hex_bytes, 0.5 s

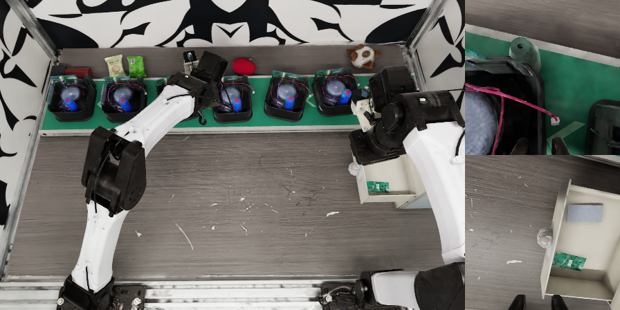R 269 680 304, 4 98 17, 98 -7 20, 17. L -118 818 543, -17 83 53, 97 3 25, 16. Camera 881, -2 91 41, 100 2 0

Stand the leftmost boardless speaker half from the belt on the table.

800800800800800800CD68018077F7800800800CC6
